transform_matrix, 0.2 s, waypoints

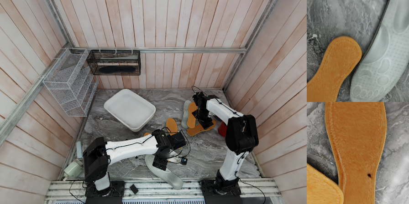R 355 -268 92, 6 -18 -98, -92 -40 2, 89. L 126 -6 124, 8 -9 -99, -93 36 -10, 92. Camera -122 49 892, 64 0 -77, -1 -100 0
right matrix: 0.399 -0.915 0.061 0.355 -0.896 -0.403 -0.185 -0.268 0.194 0.019 -0.981 0.092; gripper: 0.089
left matrix: -0.368 -0.927 0.075 0.126 -0.928 0.361 -0.091 -0.006 0.057 -0.103 -0.993 0.124; gripper: 0.092

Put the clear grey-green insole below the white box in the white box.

right matrix: 0.412 -0.909 0.059 0.356 -0.891 -0.415 -0.183 -0.269 0.191 0.022 -0.981 0.091; gripper: 0.088
left matrix: -0.433 -0.899 0.066 0.112 -0.901 0.434 -0.011 0.004 -0.018 -0.064 -0.998 0.114
